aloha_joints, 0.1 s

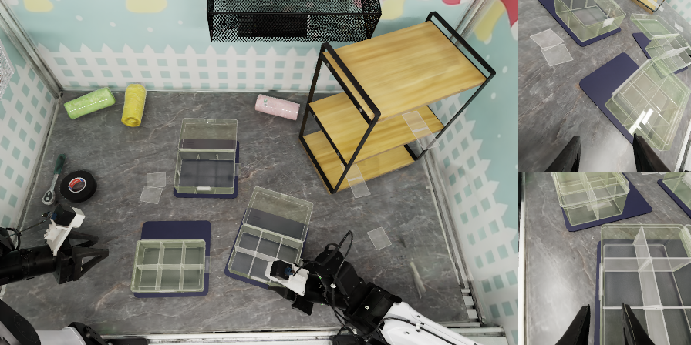R joints 44 57 11 6 -21 -18, 146 -78 57, 26 75 -61, 95 -31 1, 29. L joints 42 86 46 -68 53 88, 214 319 104, 40 -71 -58, -67 -65 34, 50. Camera -5 -3 863, 47 -5 -88, -2 -100 4
[0.727, 1.493, 0.796, -1.194, 0.926, 1.536, 0.53, 0.767, 0.988, 0.186, 0.098, -0.370, -0.312, 0.31]

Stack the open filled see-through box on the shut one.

[0.727, 1.493, 0.796, -1.194, 0.926, 1.536, 0.54, 0.761, 0.996, 0.161, 0.107, -0.382, -0.323, 0.30]
